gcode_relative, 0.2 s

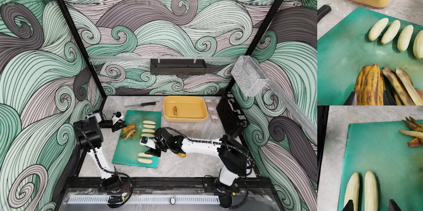R 176 131 111, 5 76 -65, 99 -10 -4, 39. L 382 313 75, 32 -80 -51, -92 -39 3, 30. Camera -134 62 892, 65 0 -76, 0 -100 0

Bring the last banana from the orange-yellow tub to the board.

T1 G91 G1 X15.3 Y-8.0 Z13.3 A-0.3 B0.4 C-3.1 S40.0
T2 G91 G1 X0.1 Y-0.2 Z-1.1 A0.0 B0.0 C0.0 S30.6
